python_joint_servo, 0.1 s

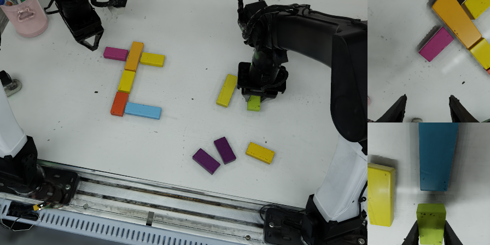R joints 25 111 71 -54 0 24, 288 -154 34, -3 -2 -100, 5 -100 2, 29. L joints -8 110 84 -65 0 41, 347 262 90, -1 1 -100, -73 -68 0, 54. Camera -131 -61 720, 43 8 -90, 18 -98 0
right.servo_j([0.439, 1.931, 1.236, -0.941, 0.000, 0.427])
right.gripper.move(0.029)
left.servo_j([-0.134, 1.914, 1.458, -1.129, 0.004, 0.712])
left.gripper.move(0.054)

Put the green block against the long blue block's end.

right.servo_j([0.430, 1.948, 1.236, -0.903, 0.000, 0.469])
right.gripper.move(0.018)
